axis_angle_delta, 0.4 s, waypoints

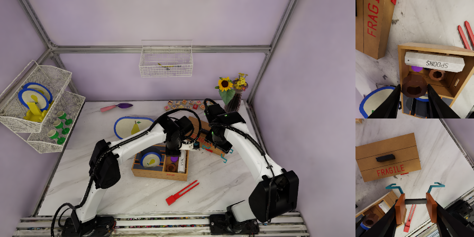R 281 -256 196, 23 -18 -95, -62 -78 0, 62. L 296 -58 121, 17 -6 -98, -98 6 -17, 47. Camera -125 -61 881, 63 -2 -77, -2 -100 0

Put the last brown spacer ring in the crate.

right gripper: 6.1
left position: 0.1 0.4 -5.7; rotation: 0.68 -0.08 -0.73 3.5; gripper: 3.7
